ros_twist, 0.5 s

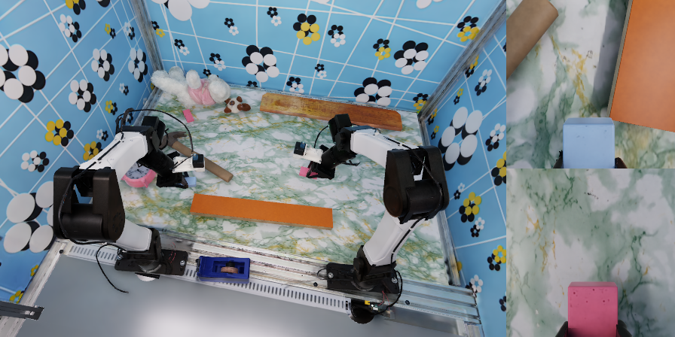R 322 -161 60, 7 42 -91, 98 -19 -1, 29. L 231 244 93, 6 -41 -91, -99 -16 1, 28. Camera -193 13 851, 54 2 -84, 8 -100 2

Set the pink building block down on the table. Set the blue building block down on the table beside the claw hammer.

right_twist: {linear: {x: 0.000, y: 0.000, z: -0.060}, angular: {x: 0.00, y: 0.00, z: 0.00}}
right_gripper: {position: 0.018}
left_twist: {linear: {x: 0.046, y: 0.096, z: -0.025}, angular: {x: -0.01, y: 0.00, z: 0.42}}
left_gripper: {position: 0.017}
